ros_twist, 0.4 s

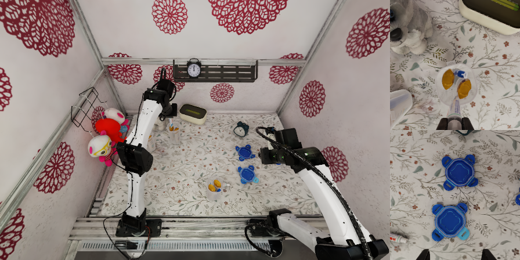R 250 -266 248, 55 5 -83, 9 -100 0, 40. L 489 186 261, 47 -2 -88, -1 -100 2, 12. Camera -130 53 879, 64 0 -77, 0 -100 0

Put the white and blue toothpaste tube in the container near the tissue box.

right_twist: {linear: {x: 0.001, y: 0.000, z: 0.003}, angular: {x: 0.00, y: 0.00, z: -0.01}}
right_gripper: {position: 0.042}
left_twist: {linear: {x: 0.001, y: 0.001, z: -0.002}, angular: {x: 0.00, y: 0.01, z: 0.00}}
left_gripper: {position: 0.006}
